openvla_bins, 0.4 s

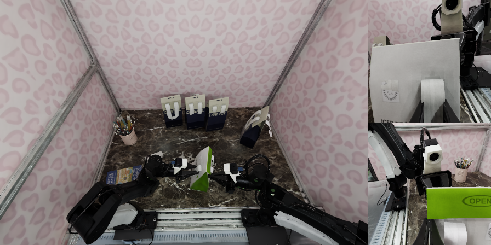R 114 227 645, -98 -9 15, 17 -74 65, 0. L 53 215 692, 100 -2 0, 2 82 -57, 23. Camera 877, -1 -63 -77

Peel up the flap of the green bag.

127 120 118 124 130 124 0 128 128 128 128 128 128 0
